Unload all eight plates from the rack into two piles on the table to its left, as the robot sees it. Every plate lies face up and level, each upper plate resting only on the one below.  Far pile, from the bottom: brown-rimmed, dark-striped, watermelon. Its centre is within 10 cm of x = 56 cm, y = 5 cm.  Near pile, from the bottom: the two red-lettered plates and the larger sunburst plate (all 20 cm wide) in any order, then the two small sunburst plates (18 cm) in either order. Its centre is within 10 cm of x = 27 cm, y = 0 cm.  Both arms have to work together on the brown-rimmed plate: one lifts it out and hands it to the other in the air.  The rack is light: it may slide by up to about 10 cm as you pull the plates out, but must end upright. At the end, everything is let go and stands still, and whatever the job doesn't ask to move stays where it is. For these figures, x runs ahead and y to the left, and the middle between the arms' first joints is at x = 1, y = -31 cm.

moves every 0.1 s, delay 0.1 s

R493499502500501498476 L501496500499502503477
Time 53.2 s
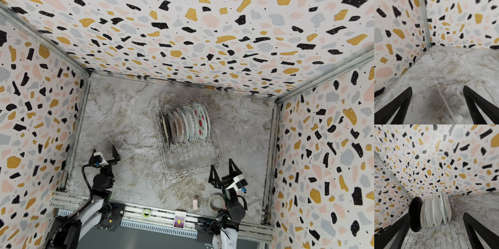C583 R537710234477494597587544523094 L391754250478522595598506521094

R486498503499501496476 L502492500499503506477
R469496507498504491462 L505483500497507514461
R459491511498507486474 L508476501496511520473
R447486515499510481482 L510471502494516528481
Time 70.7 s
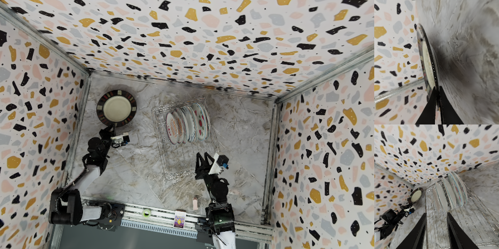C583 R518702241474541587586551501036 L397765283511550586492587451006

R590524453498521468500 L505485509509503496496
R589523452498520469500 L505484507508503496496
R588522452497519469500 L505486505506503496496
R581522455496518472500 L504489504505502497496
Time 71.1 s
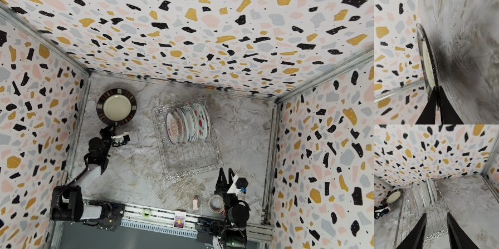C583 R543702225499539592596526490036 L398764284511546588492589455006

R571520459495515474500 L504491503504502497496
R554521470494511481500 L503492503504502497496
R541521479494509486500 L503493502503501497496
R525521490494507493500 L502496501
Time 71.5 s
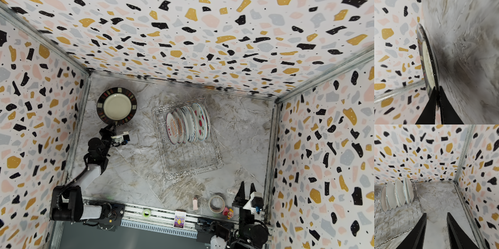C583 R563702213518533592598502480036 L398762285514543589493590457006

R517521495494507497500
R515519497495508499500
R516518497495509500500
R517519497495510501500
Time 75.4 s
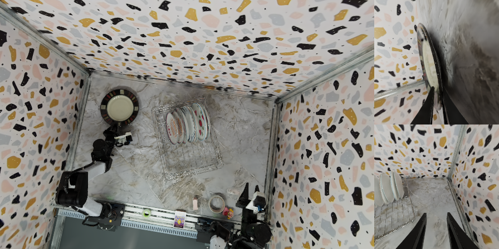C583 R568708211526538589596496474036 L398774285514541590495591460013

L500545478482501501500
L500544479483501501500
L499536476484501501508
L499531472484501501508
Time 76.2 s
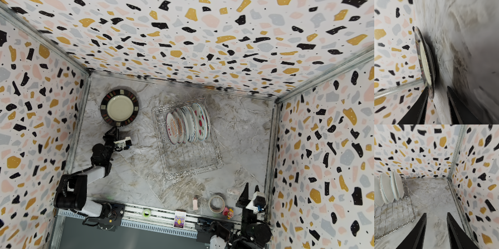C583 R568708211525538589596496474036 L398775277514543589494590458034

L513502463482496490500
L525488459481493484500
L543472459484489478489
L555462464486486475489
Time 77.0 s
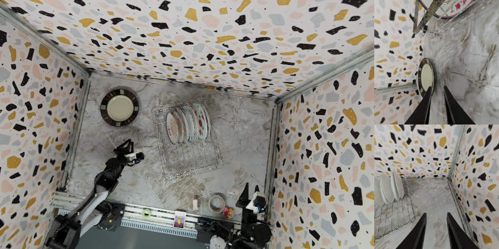C583 R568708211525538589596496474036 L428756258526549583528579445023

L561467481491476468500
L562466483492476467500
L564472486492476467500
L566477487491477467500
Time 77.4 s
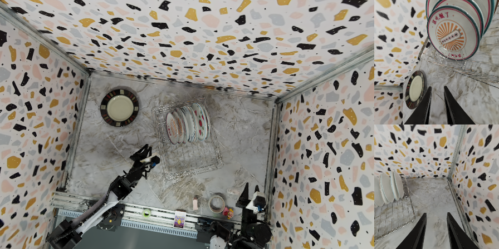C583 R568708211525538589596496474036 L459743251532544584561558447023

L566485489491478467500
L566489490492479467500
L561499498493480469500
L558507504494481470500
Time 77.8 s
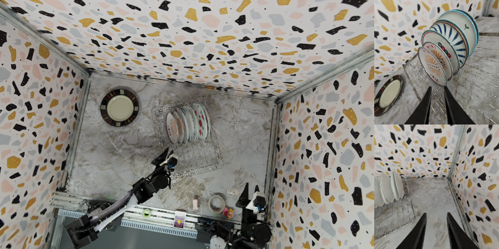C583 R568708211525538589596496474036 L483740247534539585581533452023

L540510510495483476500
L525508511498486480500
L508498508499489487500
L502491505501492492500
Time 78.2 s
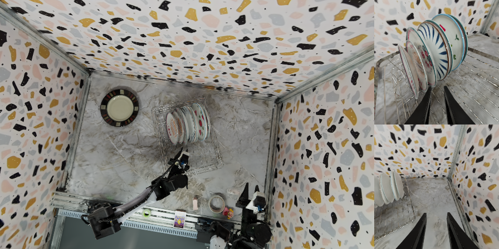C583 R568708211525538589596496474036 L498747249533537587591512461023

L499487503501494495500
L498488503501496498500
L497491502501496500500
L497492501501497500500
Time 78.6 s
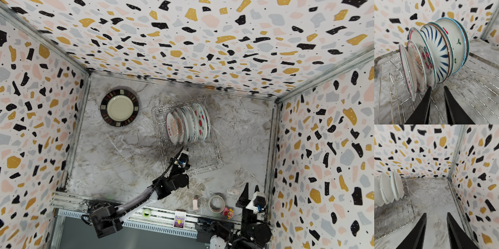C583 R568708211525538589596496474036 L499745250532535588593506464023

L497494500
L496498500
L497499500
L499498499
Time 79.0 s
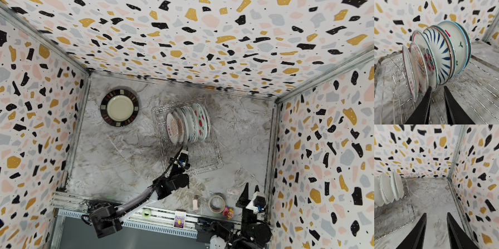C583 R568708211525538589596496474036 L498745250530534589594506466023

L500497499
L500497500
L500497500
L501497499
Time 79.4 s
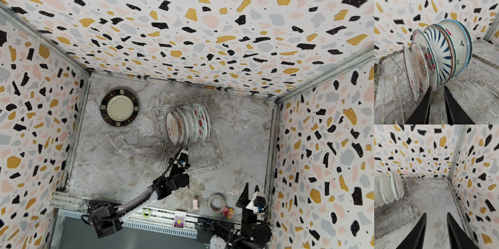C583 R568708211525538589596496474036 L498745250529535589594507467023

L501497500
L501497500
L501497500
L501497500
L501497500
L501497500
L500497500
L500497500
L500498499
L501498499
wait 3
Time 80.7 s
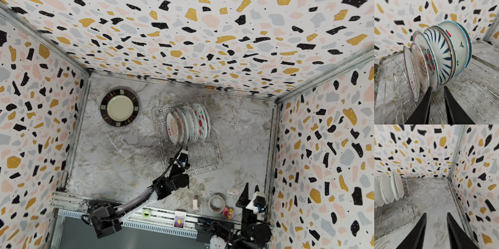C583 R568708211525538589596496474036 L498744250529534589594507467023

L502501503
L503502506
L507505513500500499500
L510509518
L510516524
L508527527499500502500
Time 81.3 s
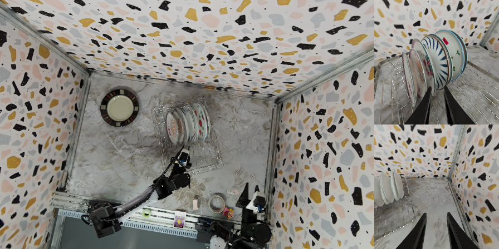C583 R568708211525538589596496474036 L501740252531531590594503466023

L505532522498500504500
L504530517498501504500
L503523511498501504500
L502519508499501503500
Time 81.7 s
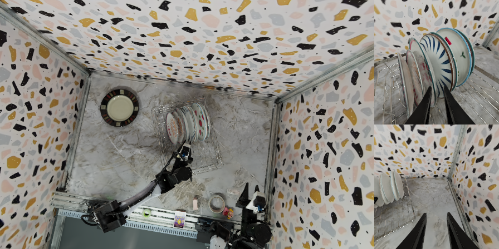C583 R568708211525538589596496474036 L503743258531532590594502466023

L501519506499500504500
L500521505499500504500
L500521505498500504478
L500521505498500504478
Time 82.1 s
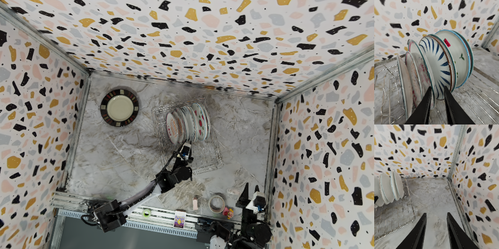C583 R568708211525538589596496474036 L502742259530531590594502467016

L503520503498502504492
L504520501498503504495
L503520500498503505495
L503520500498503505495
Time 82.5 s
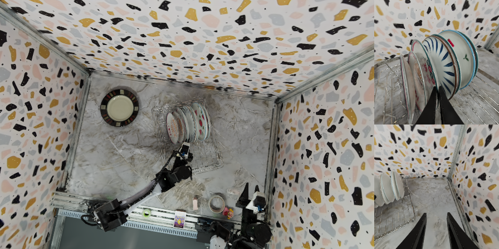C583 R568708211525538589596496474036 L502742260529530591595501469006

L502518500498503503495
L500517500499503502495
L496512499500502497495
L493507498502502493495
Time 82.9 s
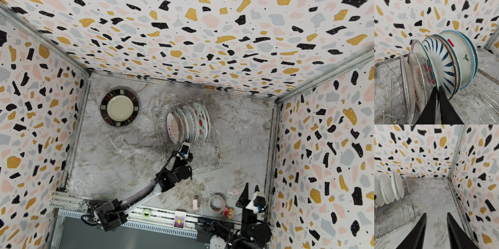C583 R568708211525538589596496474036 L502742260530529591595500469006

L491496499503502491495
L489485499503502491496
L492468500503501492496
L495452501503499492496
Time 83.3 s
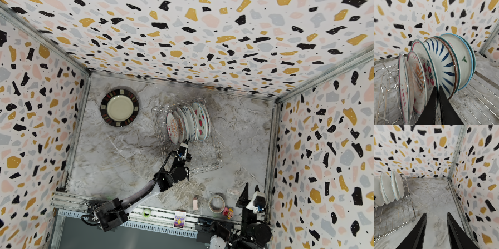C583 R568708211525538589596496474036 L501742259534524591594494467005

L505433499504499492496
L514414497505499492496
L524396485507499492496
L530383474508498491496
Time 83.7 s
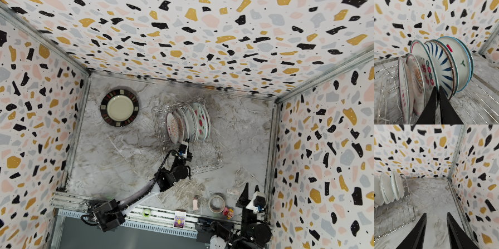C583 R568708211525538589596496474036 L504736261532529590595493469005

L531379453509500492496
L532380436509501493496
L505410430507499502496
L477441436503497512496
